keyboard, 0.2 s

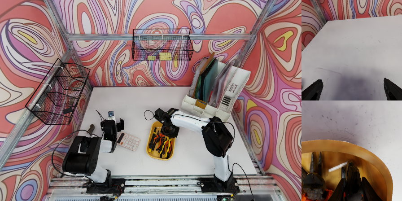R 120 847 395, 13 99 5, 92 -10 -37, 28. L -261 815 491, -21 39 89, 98 13 17, 91. Camera 885, -1 78 63, 100 1 0

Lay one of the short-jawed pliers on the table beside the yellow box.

R> x1
